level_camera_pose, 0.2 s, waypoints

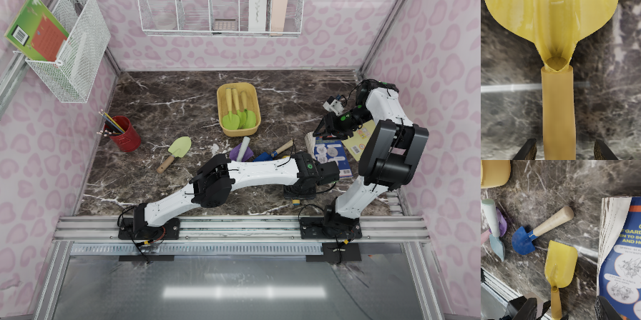R 277 747 479, -55 83 4, 83 55 5, 46. L 195 851 300, 10 99 9, 99 -10 -2, 44. Camera 877, -1 89 46, 100 1 0
R569687370445583504583555505046 L549713325510599509599490498044

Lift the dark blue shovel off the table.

L546703327516598510599485492045
